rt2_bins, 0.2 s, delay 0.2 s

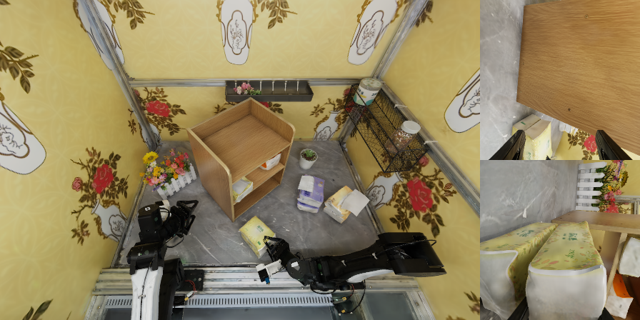R 116 -43 87, 70 64 -32, 24 21 95, 45. L 199 234 205, 73 -49 -47, 40 -25 88, 68. Camera -128 58 902, 63 0 -77, -1 -100 -1

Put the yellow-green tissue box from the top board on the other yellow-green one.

0 128 128 128 128 128 128 238 128 128 128 128 128 128 59
